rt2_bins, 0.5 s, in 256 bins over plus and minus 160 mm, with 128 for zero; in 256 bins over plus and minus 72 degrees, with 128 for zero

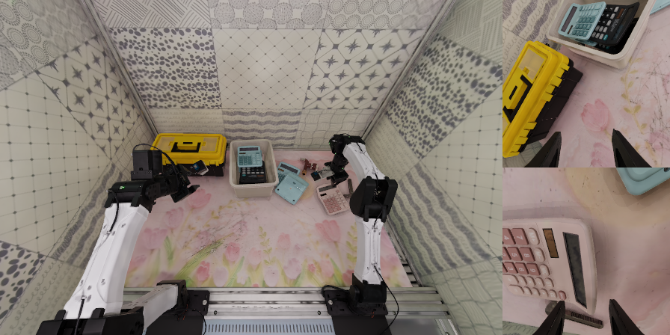R 468 -332 71, -5 -7 -100, 97 22 -7, 44. L 326 264 274, 64 -32 -70, -74 -50 -45, 50. Camera -44 60 799, 63 0 -77, 0 -100 0

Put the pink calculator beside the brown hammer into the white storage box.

0 128 128 128 128 128 128 129 128 128 128 128 128 128 118
